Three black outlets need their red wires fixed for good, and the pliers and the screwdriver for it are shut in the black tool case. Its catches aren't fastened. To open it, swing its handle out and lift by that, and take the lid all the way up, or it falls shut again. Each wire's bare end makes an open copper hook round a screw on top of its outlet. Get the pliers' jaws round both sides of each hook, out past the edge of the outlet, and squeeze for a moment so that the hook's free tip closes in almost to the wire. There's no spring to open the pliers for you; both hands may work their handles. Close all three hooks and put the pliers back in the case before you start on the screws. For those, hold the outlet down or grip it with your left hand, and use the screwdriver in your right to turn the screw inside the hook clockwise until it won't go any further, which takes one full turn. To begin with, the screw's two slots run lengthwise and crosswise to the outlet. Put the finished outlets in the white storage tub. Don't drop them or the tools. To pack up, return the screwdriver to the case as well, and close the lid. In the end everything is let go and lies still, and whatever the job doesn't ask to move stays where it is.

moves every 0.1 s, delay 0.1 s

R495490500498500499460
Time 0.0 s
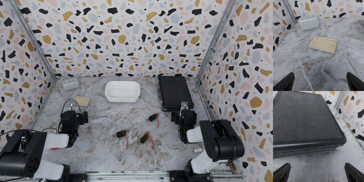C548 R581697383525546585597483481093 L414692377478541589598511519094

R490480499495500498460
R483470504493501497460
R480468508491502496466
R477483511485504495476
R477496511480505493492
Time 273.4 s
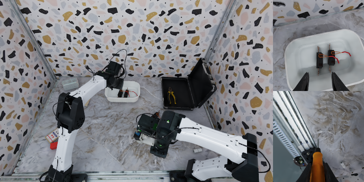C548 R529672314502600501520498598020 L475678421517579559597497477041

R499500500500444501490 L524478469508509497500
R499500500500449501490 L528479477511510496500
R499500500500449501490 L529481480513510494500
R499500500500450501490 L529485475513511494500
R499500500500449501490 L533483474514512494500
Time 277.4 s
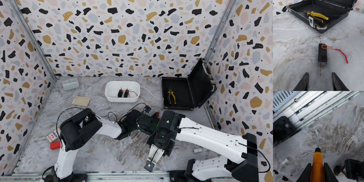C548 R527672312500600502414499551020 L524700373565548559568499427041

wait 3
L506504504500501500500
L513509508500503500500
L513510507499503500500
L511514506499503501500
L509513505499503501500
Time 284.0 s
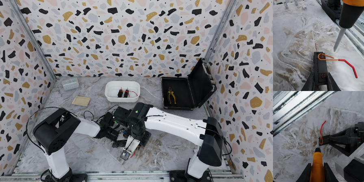C548 R504676323500600501414500552020 L499705332583549472468500405024

R491508501 L491503479495507499490
R493506499 L492505481494505500490
R495504498 L493508482493504500490
R496504496 L493509483493504500490
R497504496 L494507485493503500490
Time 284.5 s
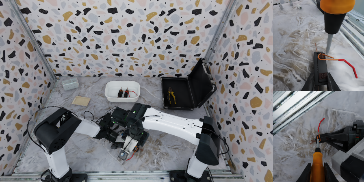C548 R502677323500600502414499552020 L498707330582549469465501406024

R498505496 L496502487494503499490
R499505496 L495501488494502500490
R499505496 L495501487494502500490
R500505496 L495501488494502500490
R500505497 L495501487494502501490
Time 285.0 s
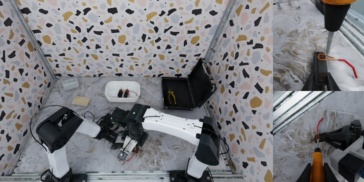C548 R501677323499600502414498552020 L498707330582548468464501407024

R501505497 L496501489495501501490
R501504498 L496501491495501501490
R501503499 L497501494497501501490
L498501496
L499501498
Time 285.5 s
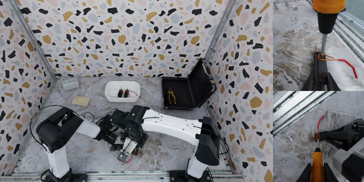C548 R501679322500600502414499551020 L497707327582546465462497408024

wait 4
R500500500
R499500499
hold
hold
hold
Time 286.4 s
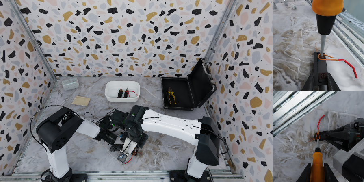C548 R501679322500600502414499551020 L497707327582546464462496408024

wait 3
R500501500
R500503500
R500505500
R500505500
R500504501
R500504501
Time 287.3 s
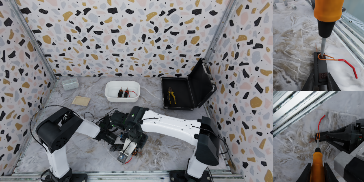C548 R501680322500600502414499551020 L497707327581546465462496408024

R500503501
hold
hold
hold
hold
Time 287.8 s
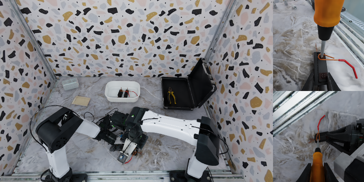C548 R501681322500600502414499551020 L497707327581546465462496408024

R500500500500516500490
R500500501500532500490
R499500501501545500490
R499500501500551500490
R500500501500554500490
R500500501500556500490
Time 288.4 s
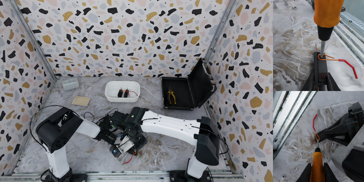C548 R501681323501600502446498584020 L497707327581546465462496408024

R500500502500557500490
R500500502500558500490
R500500502500558500490
R500500501500558500490
R500500501499558500490
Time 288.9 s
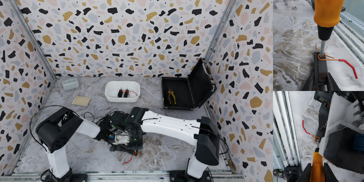C548 R502681325502600503511497599020 L497707327581546465462496408024

R501500502499558500490
R501500502499558500490
R501501501499559500490
R501501500499559500490
R501501500499559500490
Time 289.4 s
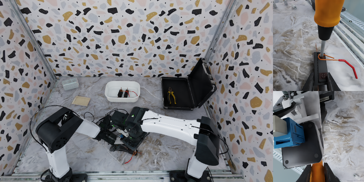C548 R504681325503600502571496570020 L497707327581546465462496408024

R501501500499558501490
R501501500499558501490
R501501500499558501490
R501501499499559501490
R501501499499559501490
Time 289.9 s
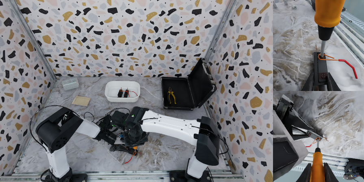C548 R506681324503600501600497509020 L497707327581546465462496408024

R501501499499559501490
R501501499499559501490
R501501499499558501490
R501501499499543501490
R501501499499527501490
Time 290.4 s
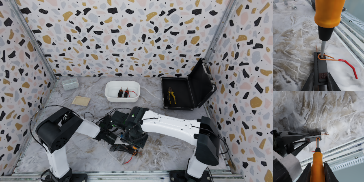C548 R507681323503600499584497446020 L497707327581546465462496408024

R500501499499514501490
R500501499499508501490
R500501499499505501490
R500501499499503501490
hold
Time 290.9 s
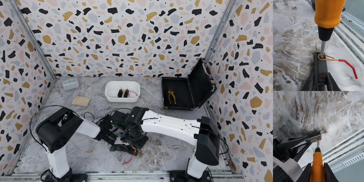C548 R507681322503600499577497436020 L497707327581546465462496408024

hold
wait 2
R500500499499494501490
R499499499499489501490
R499495499499490500490
R499490499500492500490
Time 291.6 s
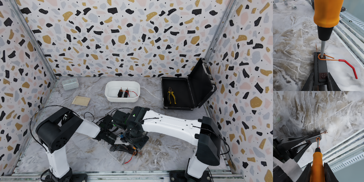C548 R507681323502600499579498438020 L497707327581546465462496408024

R499489499500494500490
R500487500500495500490
R500488502500496500490
R501490503500496500490
R500491503500497500490
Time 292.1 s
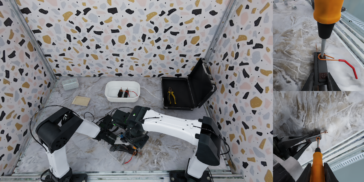C548 R507680323501600498580498440020 L497707327581546465462496408024

R500492502500497500490
R500492502501497500490
R500492501501497499490
R500492501501497499490
R500492502501497499490
R501493502
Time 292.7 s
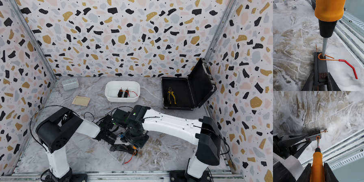C548 R507679323501600497581498441020 L497707327581546465462496408024

R502496502
R502499502
R502500503
R501500503
R500500503
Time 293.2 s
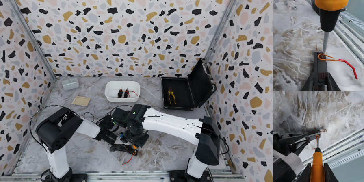C548 R507678323502600497582496442020 L497707327581546465462496408024

R500499502
R499499502
hold
hold
hold
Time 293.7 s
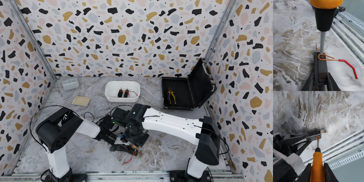C548 R507678323502600498582497442020 L497707327581546465462496408024

hold
R500501500500488501490
R499501500500476501490
R499501500500466500490
R499501500500461501490
R499501500500459501490
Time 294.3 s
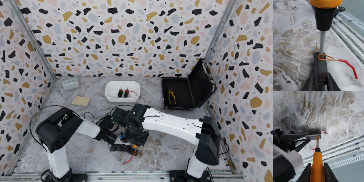C548 R507678324502600498593497465020 L497707327581546465462496408024

R498501501500457500490
R498501500500456500490
R497501500500456501490
R497500500500456501490
R497500500500456501490
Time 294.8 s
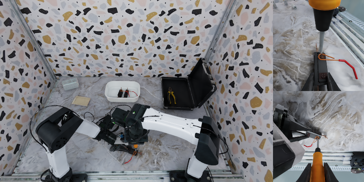C548 R507678325503600499599497514020 L497707327581546465462496408024

R497500500500456501490
R497500500500456501490
R496500500499456501490
R496500499499456501490
R496500499499456501490
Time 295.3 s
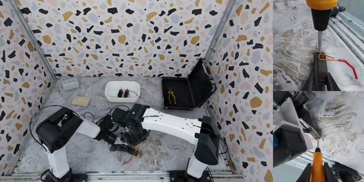C548 R505679326504600501579497561020 L497707327581546465462496408024

R497500498499456501490
R497500498499455502490
R497500497499455502490
R497500497499455502490
R497500497499455501490
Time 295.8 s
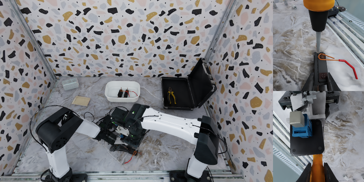C548 R504679326504600502538497592020 L497707327581546465462496408024

R496500496499455501490
R496500496499455502490
R496500495498455502490
R497500495498455502490
R497500495498455502490
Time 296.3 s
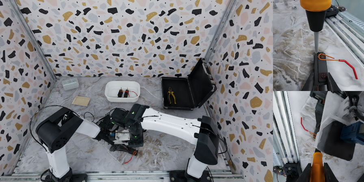C548 R503679326503600503487497599020 L497707327581546465462496408024

R497500495498456502490
R497500495498455502490
R497500494498455502490
R498500494498455502490
R498500494498455502490
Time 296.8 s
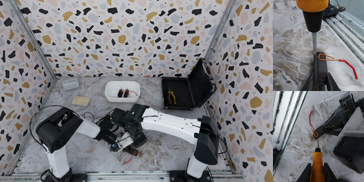C548 R502679325502600504439499580020 L497707327581546465462496408024

R498501493498467502490
R497503492498479502490
R497503492498489502490
R497503492498494502490
R498503493498496502490
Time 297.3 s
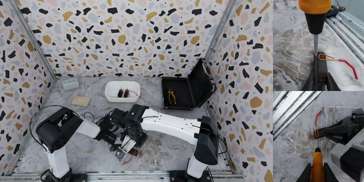C548 R501679324501600504421499561020 L497707327581546465462496408024

R499503493498497501490
R499503493498498501490
R499503493498498501490
R499502494
R499500496
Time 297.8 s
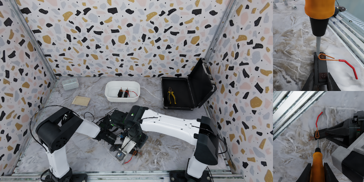C548 R502680323502600504420499559020 L497707327581546465462496408024

R499499497
R499498497
R499498498
R500497498
R500497499
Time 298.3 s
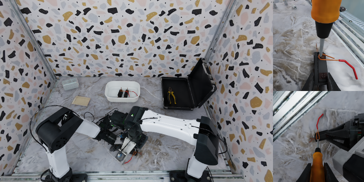C548 R501680322501600502419499559020 L497707327581546465462496408024

R500498500
hold
hold
hold
R500500500
R500500499
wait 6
R500502500
R500503500
R500504500
R500506500
R500506500
R499506501
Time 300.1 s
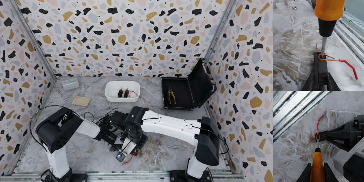C548 R501680322501600502419499559020 L497707327581546465462497408023

R499505501
R499504501
R499503501
R499502501
R499502501
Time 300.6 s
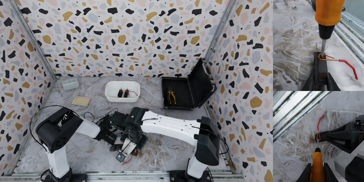C548 R501681322501600502419499559020 L497707327581546465462497408023

R499502501
hold
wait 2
R499501501500513500490
R499501501500526500490
R499501501500537500490
